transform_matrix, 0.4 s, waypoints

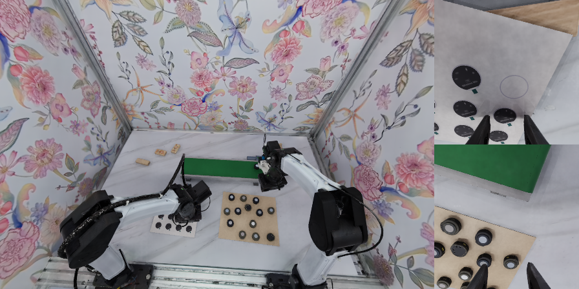R 335 -227 89, 3 4 -100, 28 -96 -2, 41. L 213 97 28, 10 0 -99, 18 -98 1, 37. Camera -44 -36 809, 65 4 -76, 6 -100 -1
right matrix: 0.959 0.282 0.033 0.335 0.281 -0.959 0.035 -0.227 0.041 -0.025 -0.999 0.089; gripper: 0.041
left matrix: 0.979 0.177 0.101 0.213 0.178 -0.984 0.004 0.097 0.100 0.014 -0.995 0.028; gripper: 0.037

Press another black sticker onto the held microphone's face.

right matrix: 0.966 0.226 0.122 0.291 0.224 -0.974 0.033 -0.245 0.126 -0.005 -0.992 0.072; gripper: 0.040
left matrix: 0.980 0.177 0.093 0.212 0.177 -0.984 0.008 0.099 0.093 0.009 -0.996 0.024
